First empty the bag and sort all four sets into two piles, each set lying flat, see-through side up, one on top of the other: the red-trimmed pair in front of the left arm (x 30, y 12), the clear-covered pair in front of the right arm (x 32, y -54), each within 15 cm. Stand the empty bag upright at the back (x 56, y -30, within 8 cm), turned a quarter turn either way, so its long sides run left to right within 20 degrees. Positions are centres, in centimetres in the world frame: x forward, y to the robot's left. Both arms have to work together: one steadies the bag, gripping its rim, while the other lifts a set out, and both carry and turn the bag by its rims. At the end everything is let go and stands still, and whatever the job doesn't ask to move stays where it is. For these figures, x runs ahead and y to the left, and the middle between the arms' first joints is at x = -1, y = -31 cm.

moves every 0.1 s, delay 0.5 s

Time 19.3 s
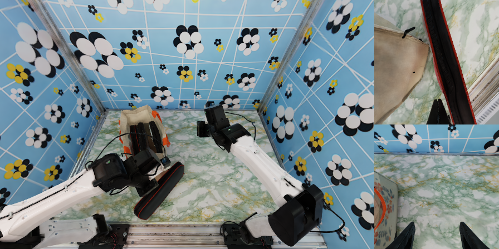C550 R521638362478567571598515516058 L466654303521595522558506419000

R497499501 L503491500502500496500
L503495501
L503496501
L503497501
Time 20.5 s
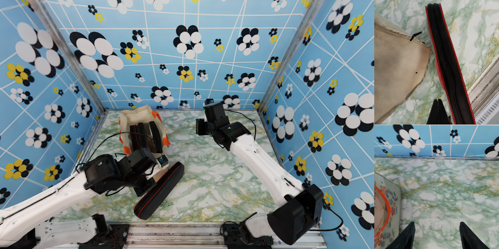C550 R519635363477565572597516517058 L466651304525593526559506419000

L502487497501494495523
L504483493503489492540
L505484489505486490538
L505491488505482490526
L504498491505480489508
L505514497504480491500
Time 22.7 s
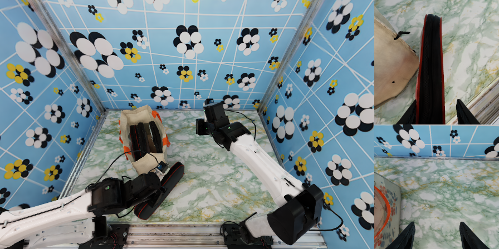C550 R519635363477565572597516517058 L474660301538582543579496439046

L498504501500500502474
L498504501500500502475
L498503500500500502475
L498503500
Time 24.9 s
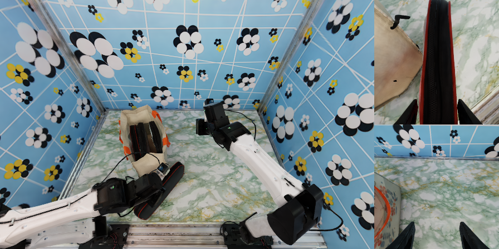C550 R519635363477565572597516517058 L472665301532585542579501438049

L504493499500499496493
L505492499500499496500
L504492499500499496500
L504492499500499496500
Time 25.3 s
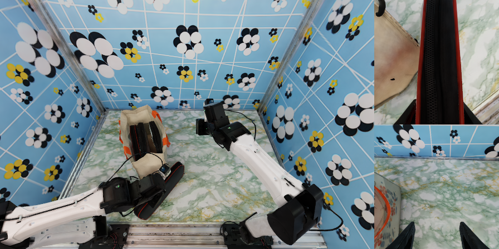C550 R519635363477565572597516517058 L471668301528587541579504438049

L504492499500499496462
L504493499500500496462
L503493499501500497472
L503493499501500497474
L503494500501500497475
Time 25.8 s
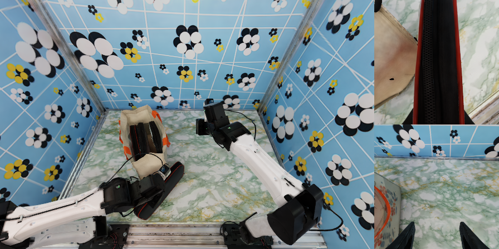C550 R519635363477565572597516517058 L471669301527587540579504438037

L502494501501500497476
L503494501
L504495501
L504497501
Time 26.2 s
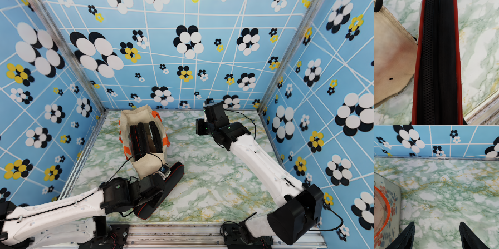C550 R519635363477565572597516517058 L471669301528587540579503439026

L504498501
L504498501
L504498502
L503498502
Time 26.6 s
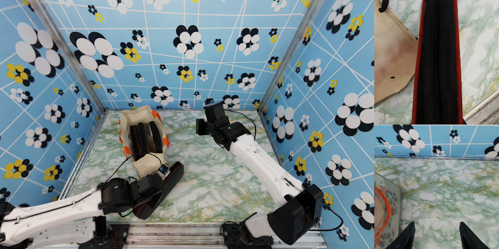C550 R519635363477565572597516517058 L471668301529587540579502439025

L503498501
L502499500
hold
hold
hold
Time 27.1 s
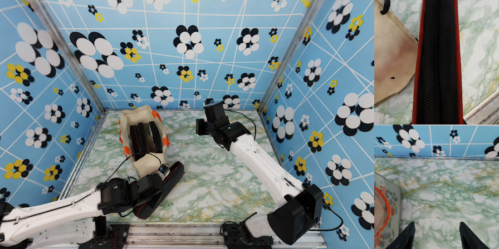C550 R519635363477565572597516517058 L471668301529587541579502439025

R495496498499500501500 L500491500
R490492497497499501500 L500483500500501501490
R483486495495497502500 L499478497499506501490
R479486493492497502500 L496478494499512502490
R474487489489496502500 L487484491499518505490
R470488486486495502500 L478487490500522508490
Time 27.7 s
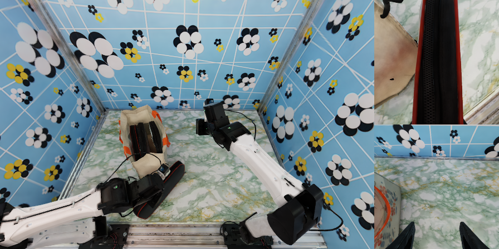C550 R519635363477565572597516517058 L472668301530586541579501439025

R468489483484494503500 L470488490501525510490
R469491480483494503500 L468488489501529510490
R470494478483494503500 L465490488501530511490
R470497477483494502500 L463492486501531512490
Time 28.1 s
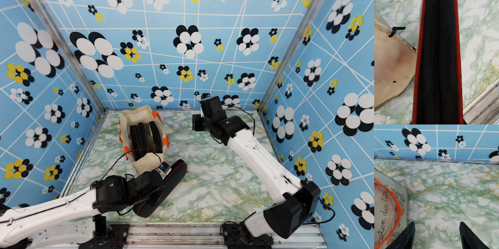C550 R514628363474565571596517520058 L473661301534585539576500435025

R470501477484495502500 L461495484501531513490
R469504478485495503500 L460496482500531513490
R465517482485495503500 L457497479499529513490
R460527487486495503500 L455498476498528513490
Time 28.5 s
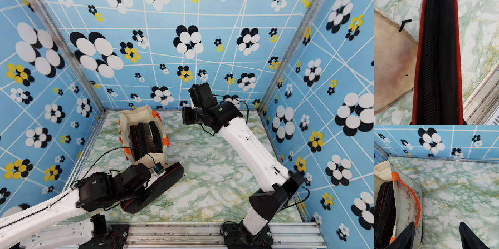C550 R502619362466569564594523525058 L465657300536587533561505421025

R466537495487496501500 L454500473498525513490
R473541500490498500500 L453501471497524513490
R483533503493500500500 L453502471498521514490
R488525505496501502500 L454502473498519515490
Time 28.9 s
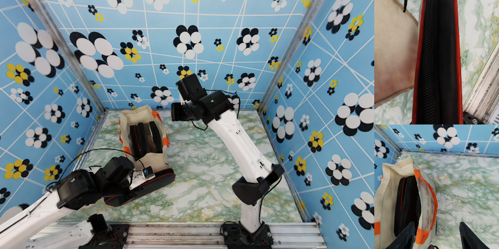C550 R491613358459572556591529529058 L452655299533590528542513410025

R491511504499501503500 L457503476500516516490
R493506502500500503500 L458503480501514516490
R496499499500500503500 L458504487504511517490
R497498498 L457505493505508519490
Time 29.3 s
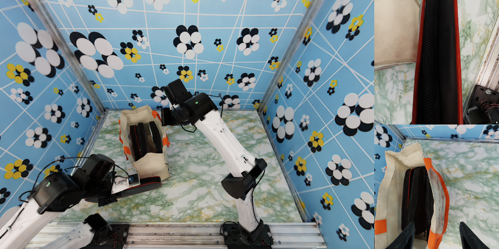C550 R481623356457577546590532530058 L437654296526593527525520405025

R498497496 L459508500507507520490
R498498496 L460512505509506520490
R499498496 L460517517512505519490
R500497497 L460517528516505518490
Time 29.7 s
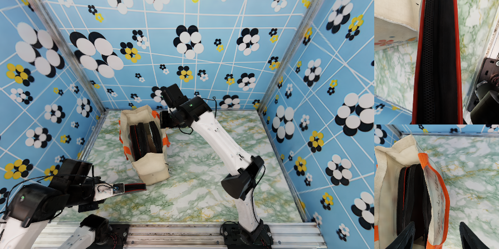C550 R479628358457578545590532529058 L424653292516594531517528406025

R501496498 L467517540519507514490
R501495498 L473514549523509509490
R501495499 L480511554525511504490
R501498499 L483508556527511501490
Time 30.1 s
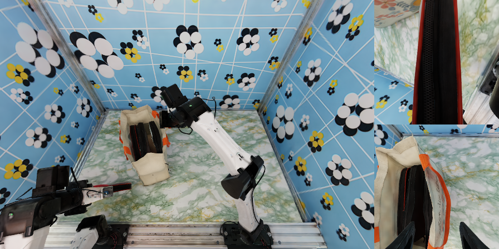C550 R478628358457578545590533529058 L407654292494590542514543411025

L486507555527512500490
L489508553526513498490
L492507548525514497490
L493507544523514496490
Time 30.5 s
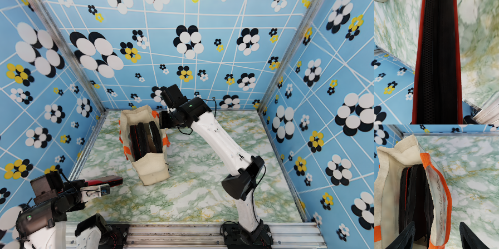C550 R478628358456578545589534529058 L396662300481582554511556418025

L496506539522515496490
L498505536521515496490
L501504532521515497490
L503503529520515497490
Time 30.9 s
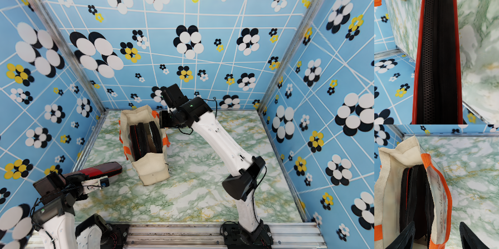C550 R478627357456577545589534529058 L389667313484569570508572431025

L505502525519514496490
L507503521518514495490
L509502519517514495490
L510501517517514495490
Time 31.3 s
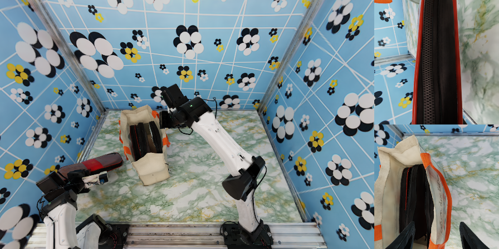C550 R478628357456578545589534529058 L385673323493558581508582443025

L513500515516514495490
L515499514516514495490
L518497512515513495490
L520496511515513495490
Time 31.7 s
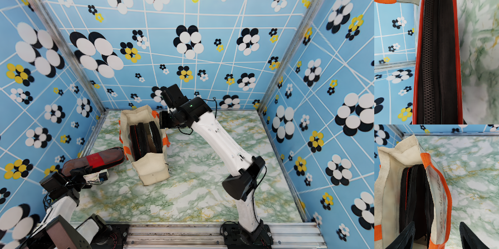C550 R478628357456578545589534529058 L383677330502547588508588453025

L519499506512511496490
L518502504511511497490
L516505500508509499490
L515509498506508500490
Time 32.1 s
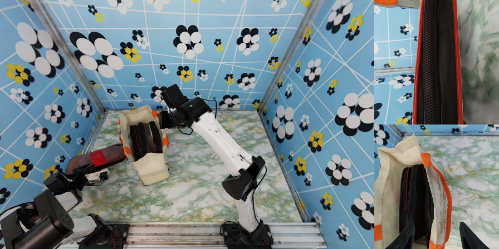C550 R478628357456578545589534529058 L383681335510538592510592461025

L515509496504507499490
L515509495503507498490
L515508494501506497490
L515507493500505497490
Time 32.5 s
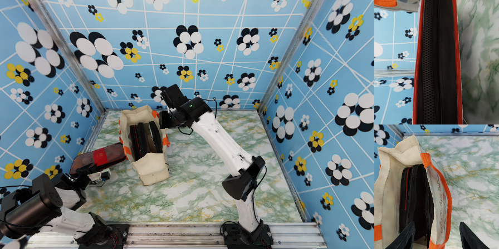C550 R478628357456578545589534529058 L384684338514531594512594468025

L516506493499505496490
L515506493499505496490
L515506493499505496490
L515506493499505496490
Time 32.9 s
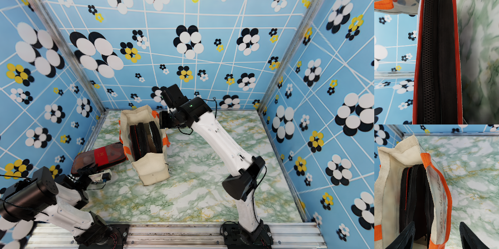C550 R478628357456578545589534529058 L384686339516526595509596472025

L514506494499505496490
L512505495498505496490
L510505496498504496490
L508505497498503497490
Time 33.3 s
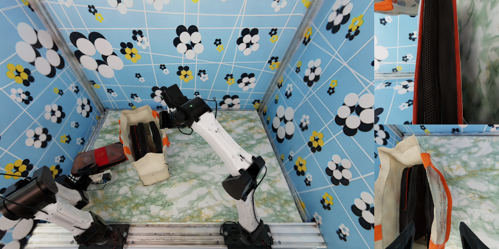C550 R478628357456578545589534529058 L384686339516526595508596473025

L506504498498502498490
L504504498498501498490
L503504498
L502503499
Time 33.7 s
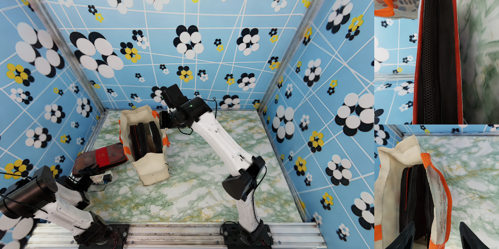C550 R478628357456578545589534529058 L386686338518525595509596473025

L502503499
L502503499
L502503499
L501503499
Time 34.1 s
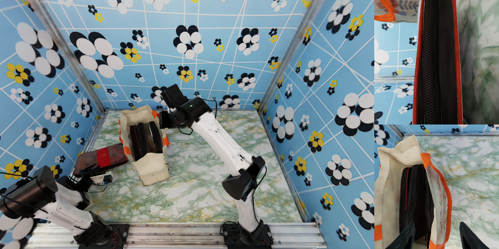C550 R478628357456578545589534529058 L387686337520525595509596473025

L501503499
L501503499
L501503499
L501502499
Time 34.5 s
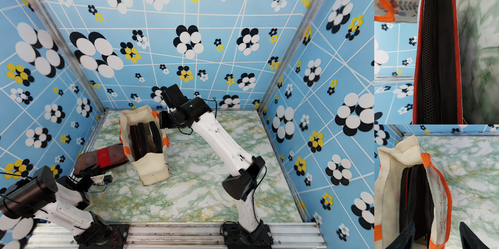C550 R478628357456578545589534529058 L387686337520525595509596473025

L501502499
L501502499
L501502499
hold
R496506501500501500500
R492513501500502500500
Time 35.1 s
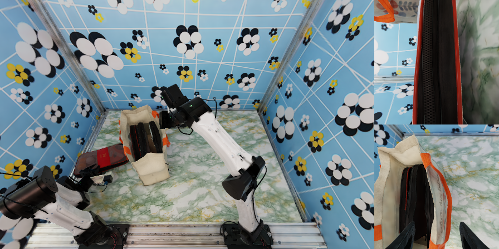C550 R478628357456578545589534529058 L387686337520525595509596473025

R488522503
R486527506501503500500
R486526511502503501500
R486523513503503502500
R488516513504503502500
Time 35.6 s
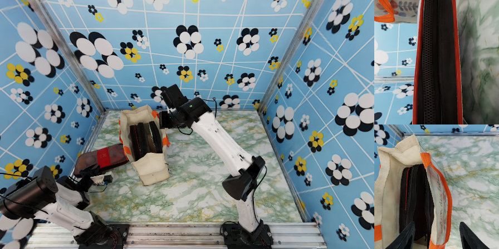C550 R478629357456578545589534529058 L387687337520525595509596472025

R490514512503503502500
R493508510503502501495
R496506508502502501495
R498505507501502500490
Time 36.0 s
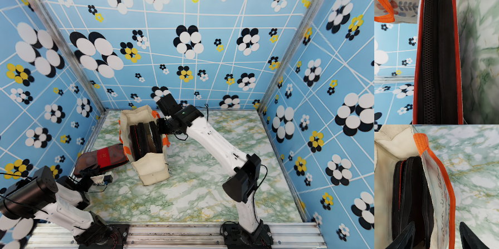C550 R474638356457580542590533528058 L387687337520525595509596472025

R500506505500502499490
R500505505500502499490
R500506505500502499492
R500505504500501499495
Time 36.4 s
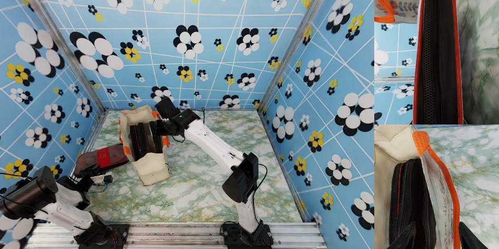C550 R471642358456578544589535528056 L387687337520525595509596472025

R500506504
R500506503
R500506502
R500506502
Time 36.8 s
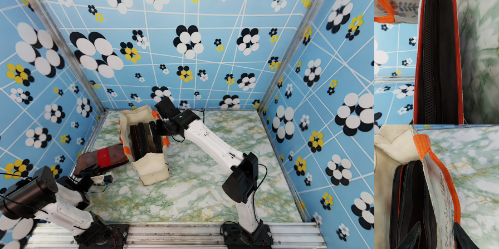C550 R471642359455577545589536528041 L387687337520525595509596473026

R504505503500500499495
R509504504500500499495
R514503505500500499490
R517502504500500499490
R514497503500499500490
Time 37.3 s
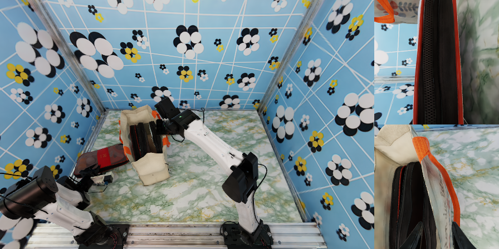C550 R471642360456577546590535527038 L387687337520525595509596472026

R509491499501498501490
R504487496502497502490
R504487496502498502491
R505488496502498501493
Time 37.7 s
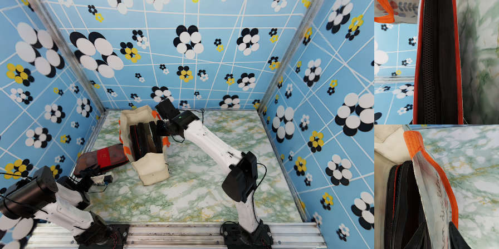C550 R472645361457578546590534526028 L387687337520525595509596472026

R505488495502498501494
R506488495501498501495
R505489495501499501495
R504489495501499501495
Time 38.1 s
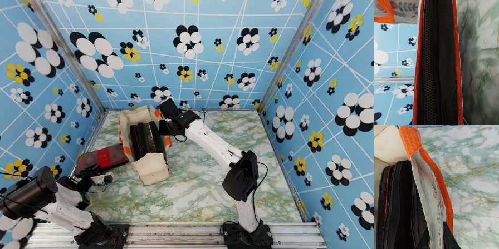C550 R474647362458579545591534525014 L387687337520525595509596472026

R503489495501499501495
R501489496501499501505
R499489497
R497489498501499502500
